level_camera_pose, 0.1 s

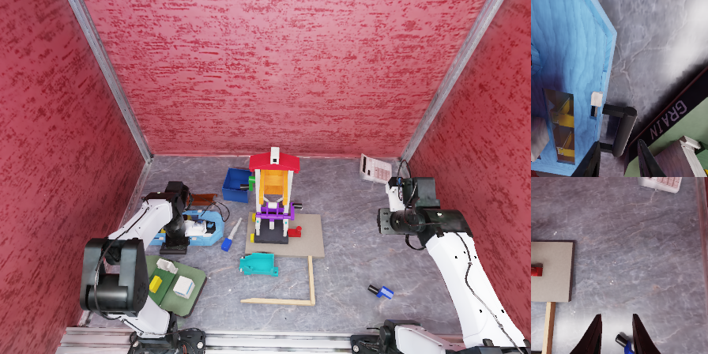R 349 671 404, 1 85 53, 100 0 -1, 27. L -272 818 410, -8 100 5, 20 7 -98, 35. Camera 898, 0 76 65, 100 -1 0
R587668351501585553600500499027 L432705352492600505520507402035

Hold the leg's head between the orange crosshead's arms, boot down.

L431706351492600502508503400034
